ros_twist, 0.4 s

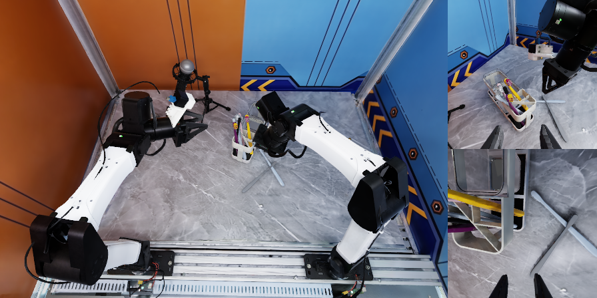R 348 -75 157, 26 19 -95, -33 -90 -27, 24. L 342 122 294, 42 -87 -28, -90 -44 1, 34. Camera -98 44 849, 53 1 -85, 2 -100 0

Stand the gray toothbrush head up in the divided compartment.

right_twist: {linear: {x: -0.006, y: -0.046, z: -0.127}, angular: {x: -0.06, y: 0.70, z: -0.61}}
right_gripper: {position: 0.023}
left_twist: {linear: {x: 0.000, y: 0.000, z: 0.000}, angular: {x: 0.00, y: 0.00, z: 0.00}}
left_gripper: {position: 0.034}
